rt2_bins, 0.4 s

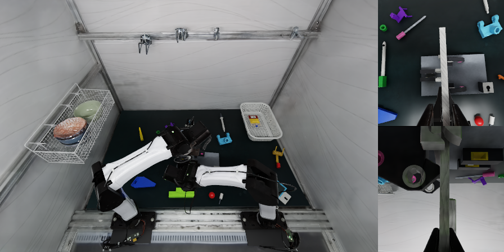R 253 40 135, 86 -8 -50, 10 100 0, 8. L 253 44 257, 54 -8 -84, -14 -99 0, 23. Camera -134 37 862, 65 1 -76, 0 -100 -1

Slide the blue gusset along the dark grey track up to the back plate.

0 128 128 128 128 128 128 255 127 128 128 128 129 128 194
